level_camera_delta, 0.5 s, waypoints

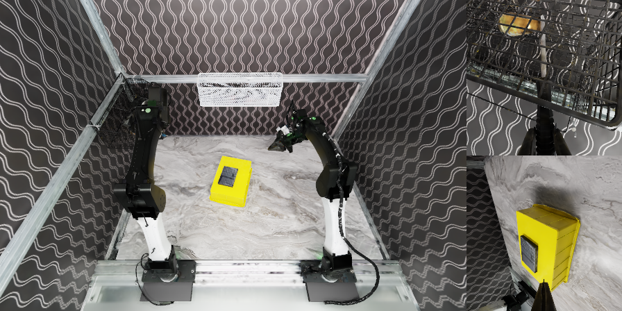R 175 700 609, -73 68 10, 67 73 -12, 0. L -402 494 559, -89 35 29, -19 29 -94, 16. Camera 889, 0 78 63, 100 0 0

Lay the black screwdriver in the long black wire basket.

R500500500500500500501 L498460495531496495484
